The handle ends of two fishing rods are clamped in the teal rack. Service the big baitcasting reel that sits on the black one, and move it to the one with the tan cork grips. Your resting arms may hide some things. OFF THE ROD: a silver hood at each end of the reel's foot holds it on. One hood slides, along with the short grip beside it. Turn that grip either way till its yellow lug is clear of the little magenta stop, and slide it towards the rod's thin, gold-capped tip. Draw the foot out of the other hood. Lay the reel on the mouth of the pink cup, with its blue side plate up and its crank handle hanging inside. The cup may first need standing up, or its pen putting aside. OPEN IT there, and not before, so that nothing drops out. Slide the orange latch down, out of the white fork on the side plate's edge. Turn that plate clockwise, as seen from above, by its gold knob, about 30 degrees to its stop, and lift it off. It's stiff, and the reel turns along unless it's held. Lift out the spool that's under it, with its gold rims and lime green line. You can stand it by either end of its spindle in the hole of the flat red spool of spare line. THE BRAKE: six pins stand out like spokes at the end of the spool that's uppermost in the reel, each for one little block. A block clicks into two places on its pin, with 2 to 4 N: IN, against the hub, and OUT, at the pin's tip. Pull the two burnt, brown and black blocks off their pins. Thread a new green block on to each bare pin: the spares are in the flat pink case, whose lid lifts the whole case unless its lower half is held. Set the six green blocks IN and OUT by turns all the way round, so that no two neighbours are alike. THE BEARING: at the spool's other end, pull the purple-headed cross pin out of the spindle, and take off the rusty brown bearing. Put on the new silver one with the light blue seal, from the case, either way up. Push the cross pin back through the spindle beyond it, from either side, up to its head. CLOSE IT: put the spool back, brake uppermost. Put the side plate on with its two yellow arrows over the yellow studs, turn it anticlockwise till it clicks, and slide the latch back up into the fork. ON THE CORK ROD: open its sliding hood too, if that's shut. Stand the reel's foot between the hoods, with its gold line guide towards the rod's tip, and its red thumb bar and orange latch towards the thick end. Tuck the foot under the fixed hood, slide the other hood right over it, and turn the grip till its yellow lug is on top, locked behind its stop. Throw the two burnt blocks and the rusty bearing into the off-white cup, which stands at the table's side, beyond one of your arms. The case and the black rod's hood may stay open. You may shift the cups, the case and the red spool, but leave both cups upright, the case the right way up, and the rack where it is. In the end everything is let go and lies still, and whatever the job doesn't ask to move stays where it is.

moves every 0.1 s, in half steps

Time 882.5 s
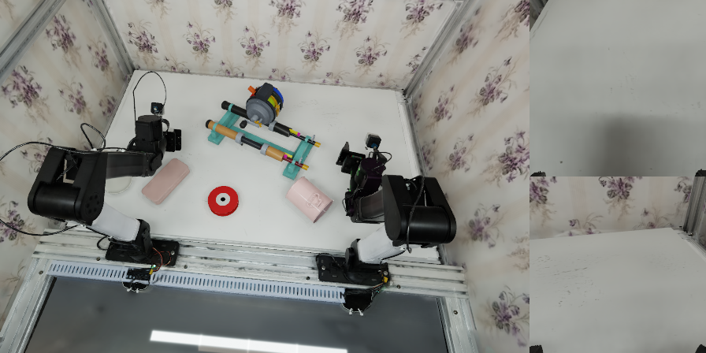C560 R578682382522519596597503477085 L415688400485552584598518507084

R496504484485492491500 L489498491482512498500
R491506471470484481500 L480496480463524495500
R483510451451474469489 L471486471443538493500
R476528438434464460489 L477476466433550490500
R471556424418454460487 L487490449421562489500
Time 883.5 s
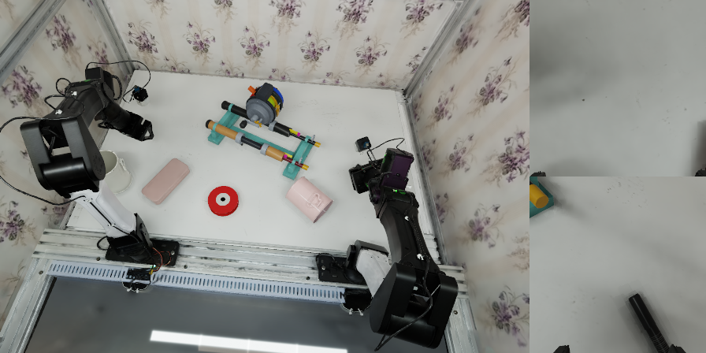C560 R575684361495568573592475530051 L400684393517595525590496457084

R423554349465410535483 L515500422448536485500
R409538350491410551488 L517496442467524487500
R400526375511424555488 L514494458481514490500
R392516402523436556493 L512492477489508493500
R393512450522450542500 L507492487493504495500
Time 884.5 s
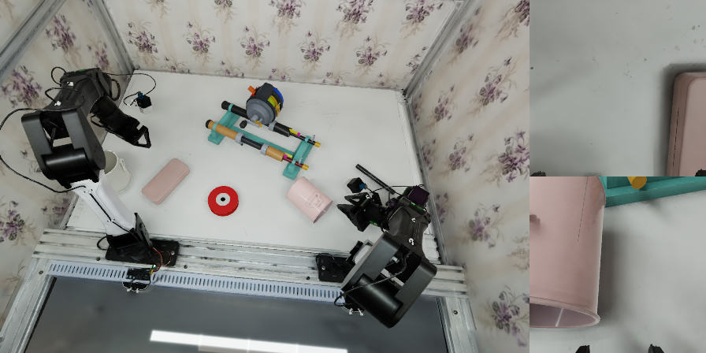C560 R561694339446560558570495571031 L402684385524597505583482447084

R482490496499498514500
R481490494499498512500
R483492494499498510500
R485496493497498508500
R489498493497500506500
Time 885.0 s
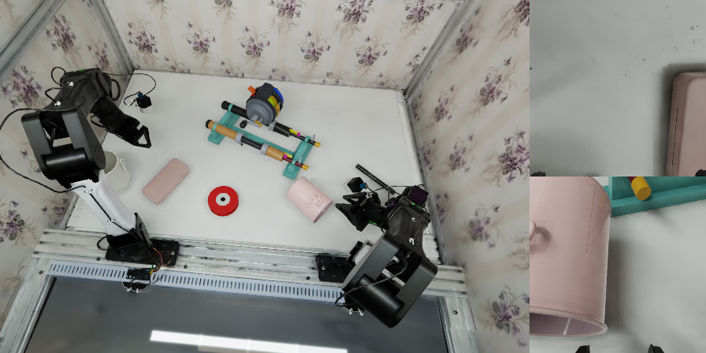C560 R559693339442558558570498572031 L402684385525597505583482447084

R493500495
R498502496
R500504498
hold
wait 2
R490512499 L521502486499500506500
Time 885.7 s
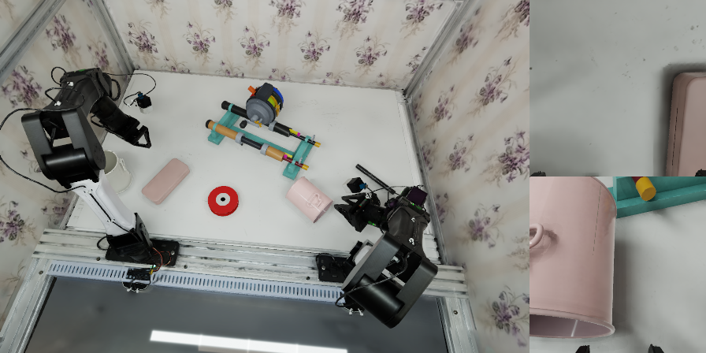C560 R558693338441557557570501572031 L402684385525597505583481447084

R480524500500504500500 L541502470497502512500
R475528508502504498495 L569504443494502523500
R484524524504506496495 L587496427497500530500
R495520537503508494500 L583492424499496536500
R502520540503510494500 L572496429499492536500
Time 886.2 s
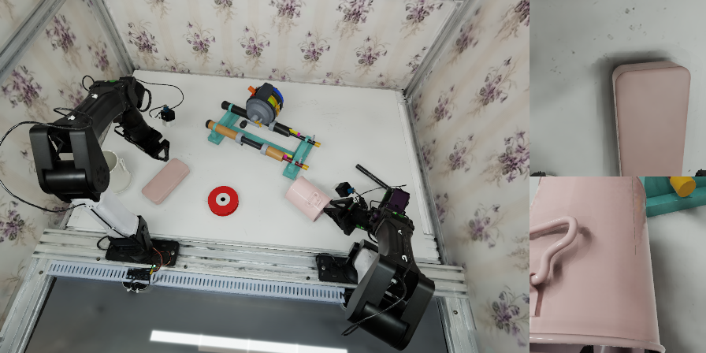C560 R550698337438556555568503573027 L419685373513599499580489442084

R512512537505512491500 L541516450499488530500
R517504531505512491500 L519534466498486524500
R521498526505510491500 L498544484502486516500
R518498520505506491500 L490544497505488512500
R516500517505504491500 L490528505507492507500
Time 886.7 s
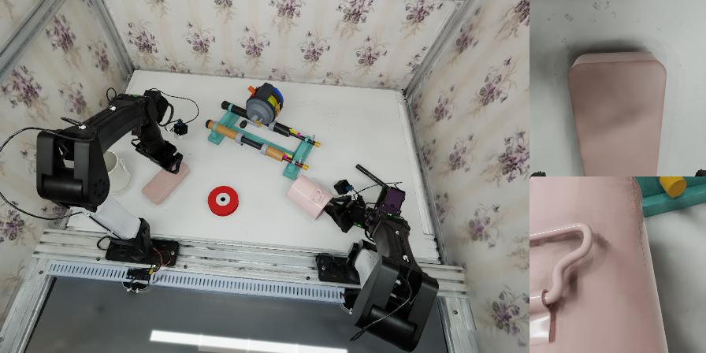C560 R551700340440556557570504571027 L424691366503600497583495444084

R513500515505504489500 L493516507507494507500
R513500513505502491500 L494506505505496506500
R509498509503502494500 L494506499503496506500
R507498505 L496506496501498506500
R504498504 L493506495501498506500
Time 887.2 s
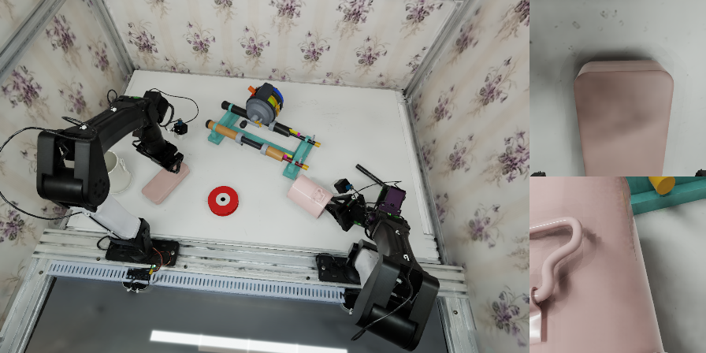C560 R552700341443557558571500570027 L424692368503600499584497446084

R502496502 L495506494
R500496502 L496502496
R500496502
R500496502
hold
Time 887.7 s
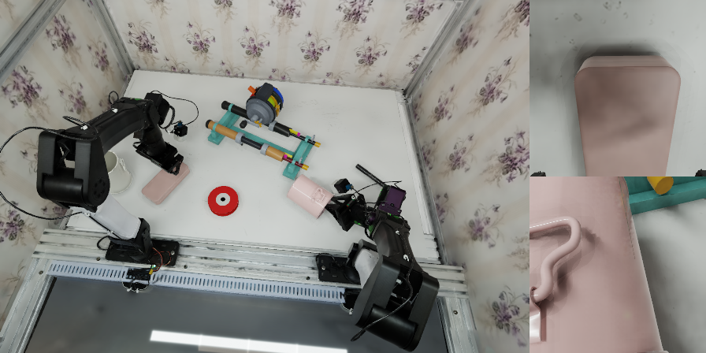C560 R552700341443558559572500570027 L423693367501600498584499446084

hold
hold
hold
hold
hold
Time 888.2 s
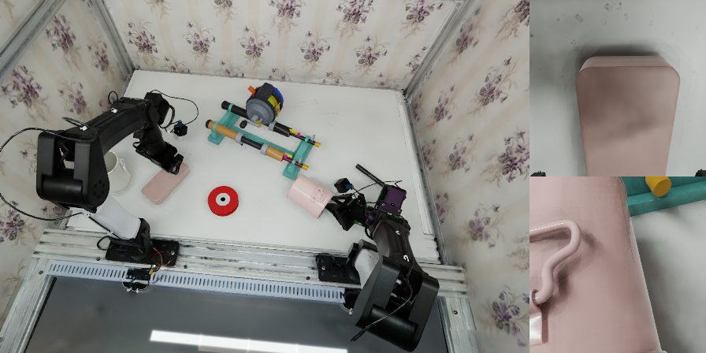C560 R552699342443557559572499570027 L423692367501600499584499446084

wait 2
R504496496
R509492491
R513490487
R510488483
R504488478
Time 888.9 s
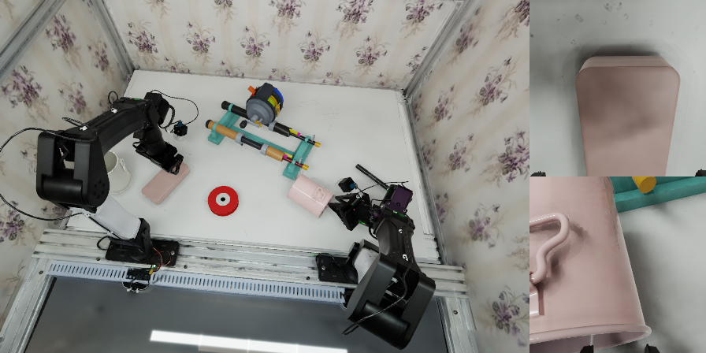C560 R556698341446559560573498568027 L423692367501600499584499446084

R500488476501494506500
R500488478501494506500
R498488478499492506500
R497490488499486506500
R496494498499482508500
